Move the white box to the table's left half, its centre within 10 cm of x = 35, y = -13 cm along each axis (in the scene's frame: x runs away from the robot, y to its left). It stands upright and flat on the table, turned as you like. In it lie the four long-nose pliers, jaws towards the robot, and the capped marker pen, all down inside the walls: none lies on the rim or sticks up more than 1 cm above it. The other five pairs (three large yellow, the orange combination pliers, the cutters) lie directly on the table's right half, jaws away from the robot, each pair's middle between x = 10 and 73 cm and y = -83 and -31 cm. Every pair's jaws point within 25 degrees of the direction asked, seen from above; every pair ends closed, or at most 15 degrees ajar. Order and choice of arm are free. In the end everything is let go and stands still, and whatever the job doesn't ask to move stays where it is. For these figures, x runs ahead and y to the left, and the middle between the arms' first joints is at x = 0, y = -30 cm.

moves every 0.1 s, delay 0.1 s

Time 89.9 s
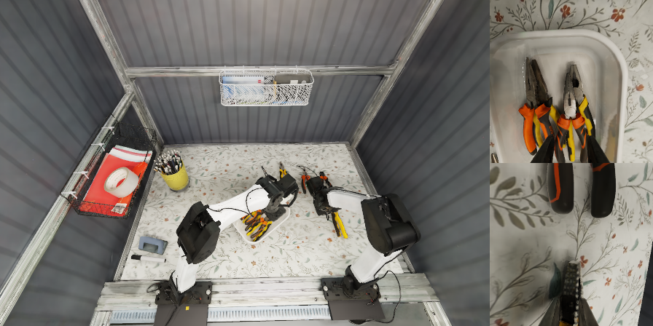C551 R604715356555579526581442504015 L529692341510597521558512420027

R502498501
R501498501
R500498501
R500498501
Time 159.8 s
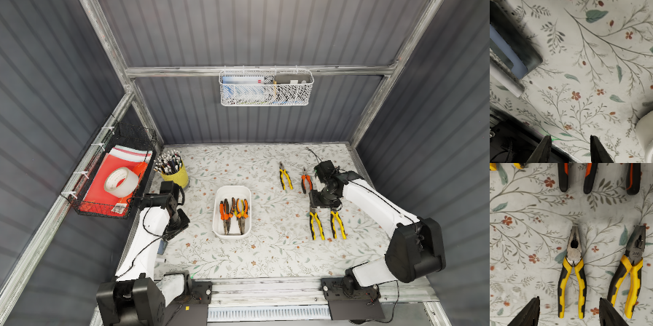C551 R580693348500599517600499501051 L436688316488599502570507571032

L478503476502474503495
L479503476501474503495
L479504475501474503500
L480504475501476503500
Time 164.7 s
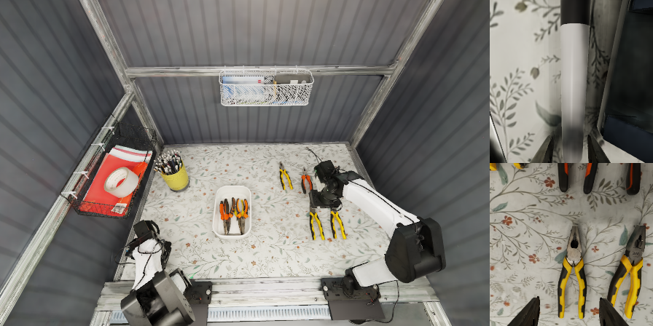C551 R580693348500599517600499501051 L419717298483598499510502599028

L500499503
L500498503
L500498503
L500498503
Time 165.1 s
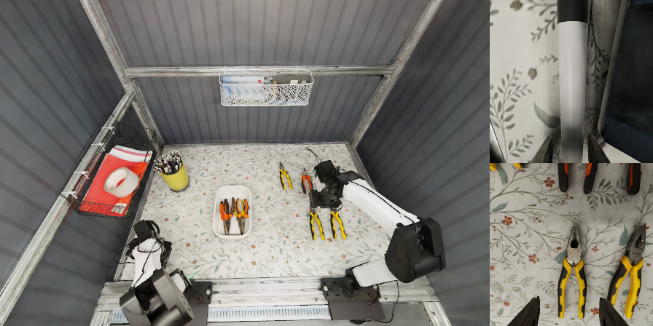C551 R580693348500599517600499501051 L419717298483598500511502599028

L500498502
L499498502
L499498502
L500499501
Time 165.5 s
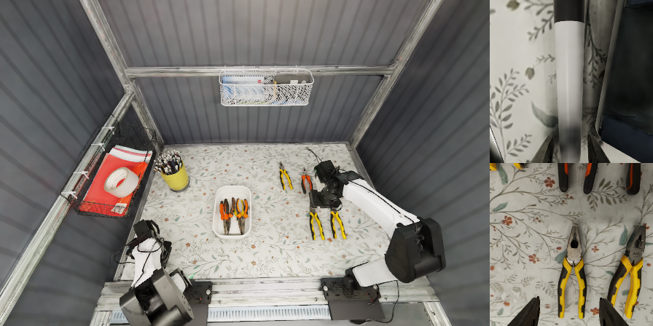C551 R580693348500599517600499501051 L419716299483599501511501599028

hold
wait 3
L501502499
L501501499500500500472
L500501499500500500472
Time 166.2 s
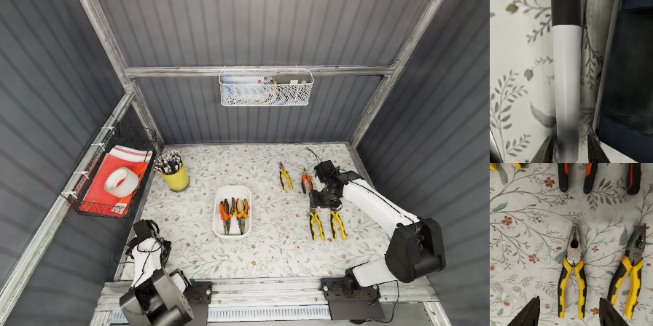C551 R580693348500599517600499501051 L419716299483598501511501599017

L500501499500500500484
L501502499500500500484
L501501499500500500484
L504492494498500498490
L508482488496501496490
L509464486495500496490
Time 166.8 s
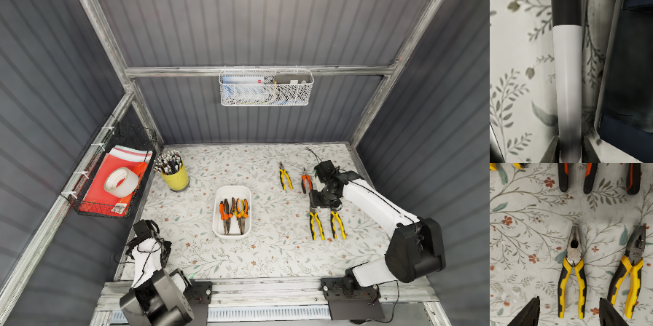C551 R580693348500599517600499501051 L420716298484599500511502599016

L508450486494500496490
L501447496498500499490
L496451502501500501490
L497470500
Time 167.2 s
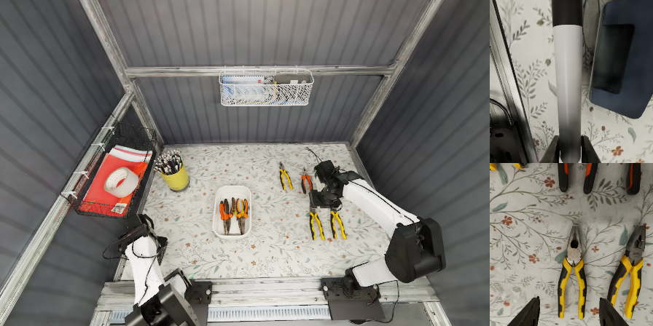C551 R580693348500599517600499501051 L419699299483599501511501599016

L500485498
L502496495
L501498497
L500497499
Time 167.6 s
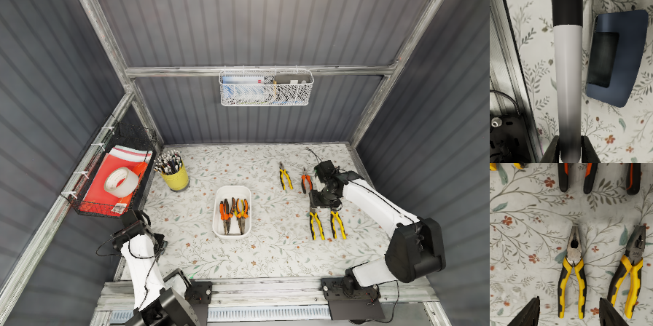C551 R580693348500599517600499501051 L419696298483599501511501599016

L499497500
L498497500
L498497501
L498498501
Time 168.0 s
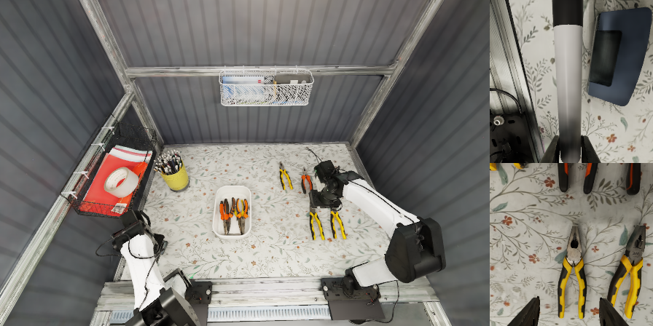C551 R580693348500599517600499501051 L419696298484599500511502599016

hold
hold
hold
L509498504499504500490
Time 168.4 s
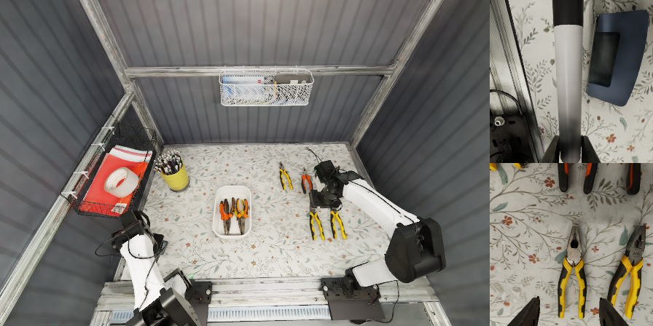C551 R580693348500599517600499501051 L419695298483599500511502599016

L519496507498508499490
L530494513498514498490
L535492516498516498490
L526494510498511499490
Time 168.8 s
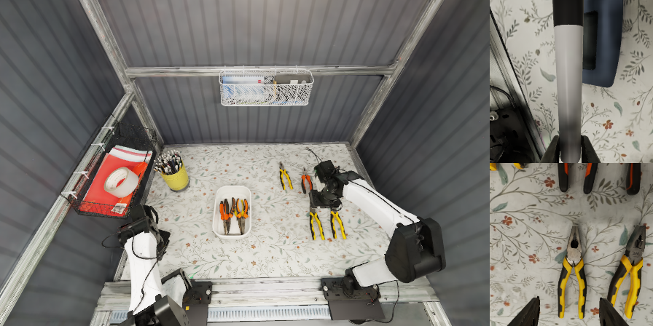C551 R580693348500599517600499501051 L427693303485599503529502596016

L526495511498511499490
L529496512497513499490
L525497511497512499490
L526497513498512499490
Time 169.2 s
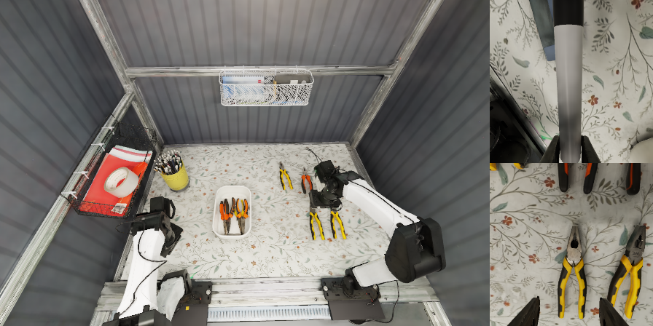C551 R580693348500599517600499501051 L437691308487599506548501588016

L528497514498513499490
L526498512498512499490
L528498514499513499490
L530499515499514499490
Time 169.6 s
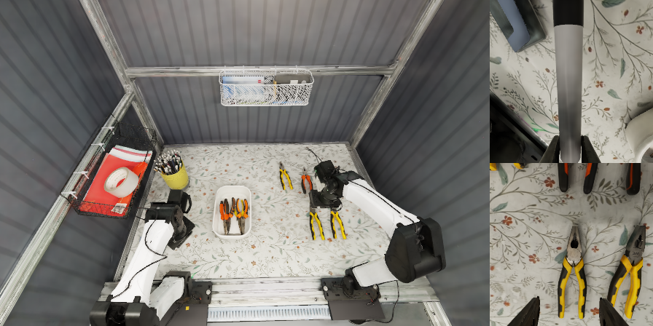C551 R580693348500599517600499501051 L444690312488599506560502580016

L526500513499512499490
L528500517500514499490
L530501518500515499490
L527502516500514499490
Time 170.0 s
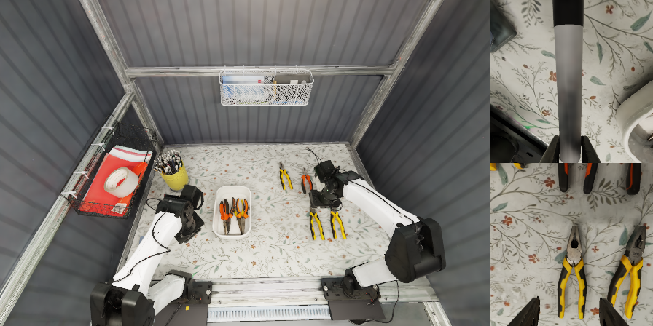C551 R580693348500599517600499501051 L452689316490599506572503569016

L530503517500516499490
L532503518500518499490
L528503516500516499490
L531504517501518499490
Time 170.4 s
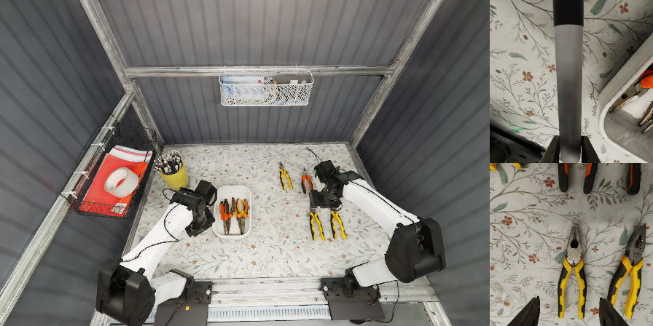C551 R580693348500599517600499501051 L463689323493599508585502552016

L532504518501520499490
L527504515500517500490
L531504517501518500490
L534505518500520500490
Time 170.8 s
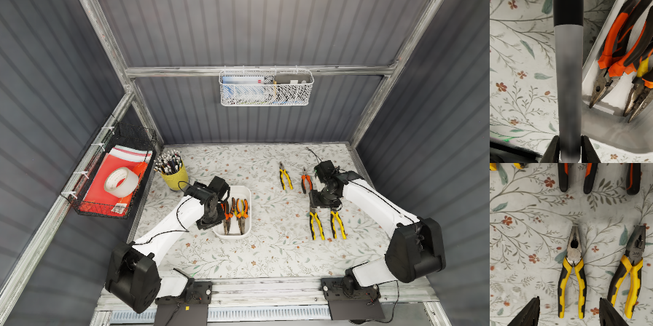C551 R580693348500599517600499501051 L471690327495599509593502537016

L527504515500516500490
L531505516501519500490
L533505516501521500490
L528505515501518500490
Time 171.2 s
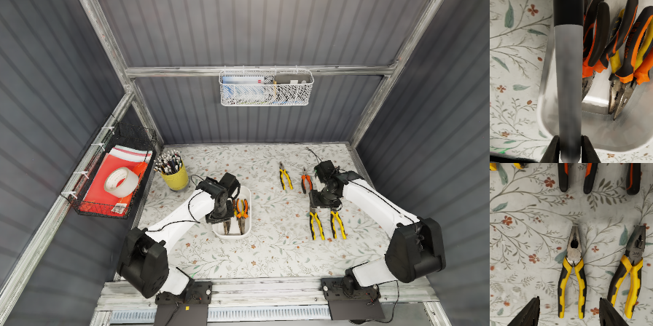C551 R580693348500599517600499501051 L479690332496599510598502521016

L529514516502517499490
L529521517503516499490
L528523517503515499490
L522532514503510498490
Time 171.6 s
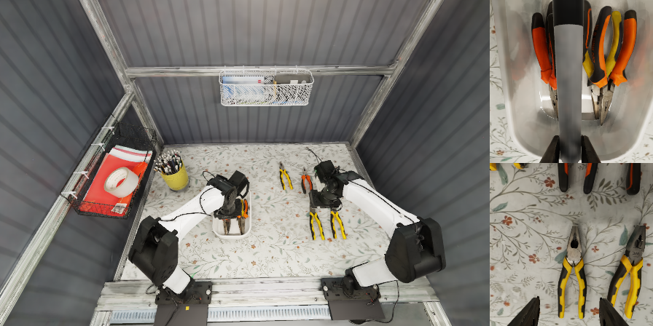C551 R580693348500599517600499501051 L488695337498599511600502503016

L514538510503504497490
L508533504502501498490
L503532498499501500490
L500529495498501501490
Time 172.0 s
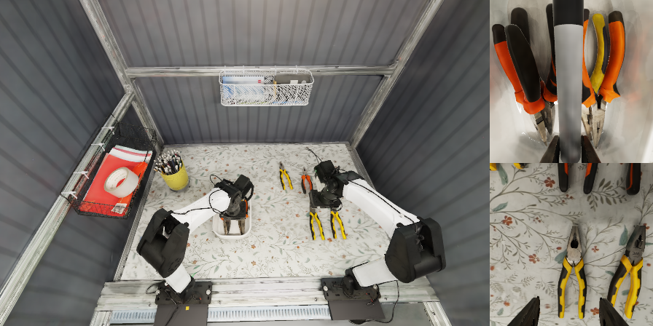C551 R580693348500599517600499501051 L491703339500599514600500499016

L499523494498501502490
L498518492497501502490
L499513493497501502514
L499511494498501502511
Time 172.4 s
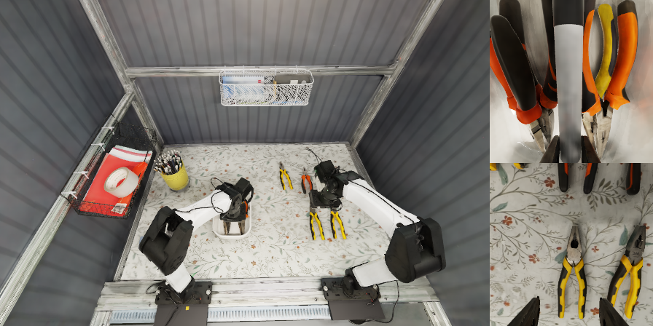C551 R580693348500599517600499501051 L491706339500599513600500499017

L499511493498501502509
L499511493498500502500
L498511493497500502500
L498509495498500502500
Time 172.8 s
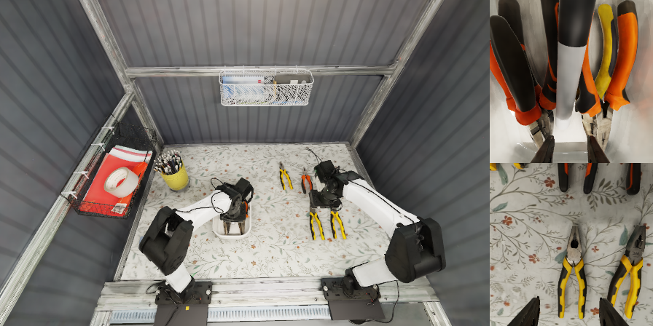C551 R580693348500599517600499501051 L490707338499599513600501499027

L495494492496500503500
L492478488495500504500
L496454495500500502500
L502435504506500499500
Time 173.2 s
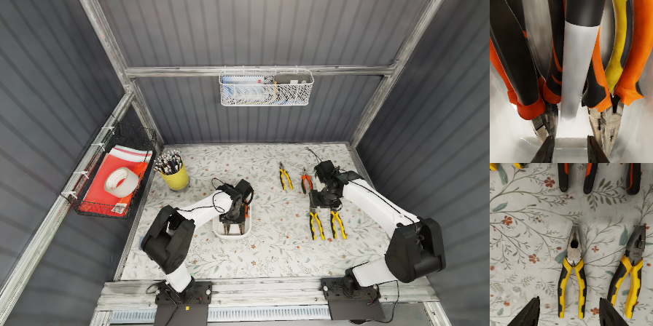C551 R580693348500599517600499501051 L489705336496600508600504498027

L503430508516499498517
L499435506522499499517
L495449501522498500520
L494458501520497501511
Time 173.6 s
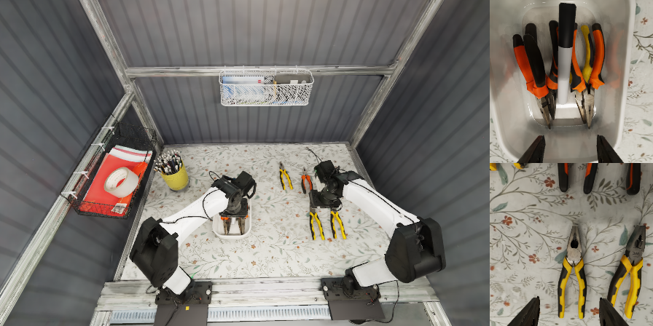C551 R580693348500599517600499501051 L492686338501597525600500496049

L493474502514496501506
L492486502508496502500
L493493503505496501500
L494494503504497501500
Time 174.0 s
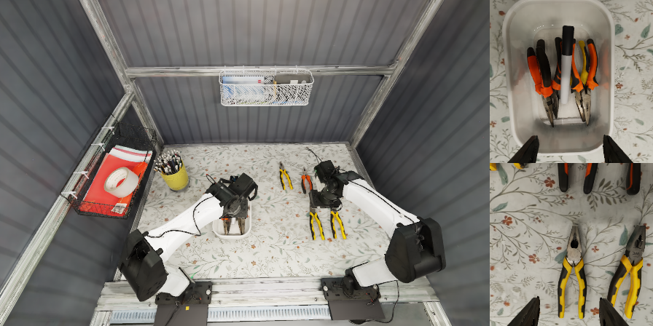C551 R580693348500599517600499501051 L492681337499594534600502496054

L495494502503498500500
L496493502503498500500
L497493502503498499500
L498494501
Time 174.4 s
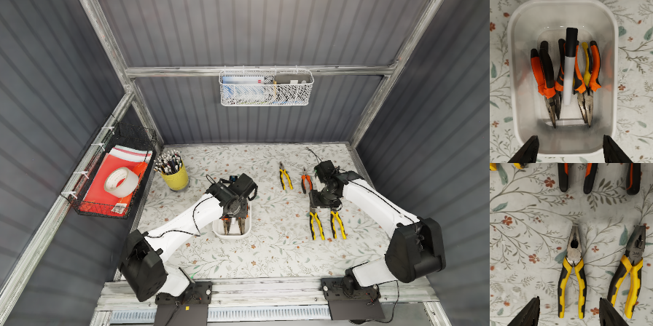C551 R580693348500599517600499501051 L491681338498594535600503497054

L499496501
hold
hold
hold
